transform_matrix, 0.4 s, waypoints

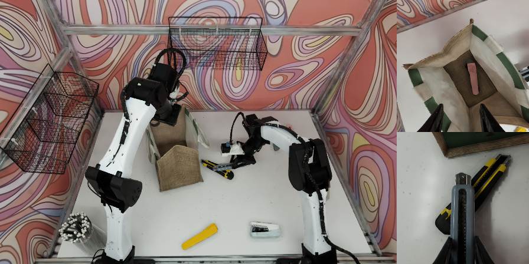R 388 -93 48, -18 50 -85, 98 16 -11, 28. L 426 164 300, 45 -5 -89, -29 -95 -9, 43. Camera -117 60 888, 63 0 -77, 0 -100 0
right matrix: -0.080 0.981 -0.178 0.388 0.849 0.161 0.503 -0.093 0.522 -0.110 -0.846 0.048; gripper: 0.028
left matrix: 0.842 -0.292 0.453 0.426 -0.302 -0.952 -0.052 0.164 0.447 -0.093 -0.890 0.300; gripper: 0.043

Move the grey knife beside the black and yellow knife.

right matrix: -0.350 0.902 -0.252 0.322 0.754 0.431 0.495 -0.104 0.555 -0.017 -0.831 0.062; gripper: 0.000
left gripper: 0.044
